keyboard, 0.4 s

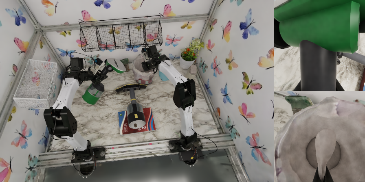R 49 781 723, -29 77 56, 89 1 45, 6. L -226 714 589, 63 58 52, 64 0 -77, 36. Camera 970, -2 84 55, 100 2 0

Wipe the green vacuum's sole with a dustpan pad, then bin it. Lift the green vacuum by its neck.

R> r1 s2 z54 L> a3 r3 s12 k12 q21 l7 x36
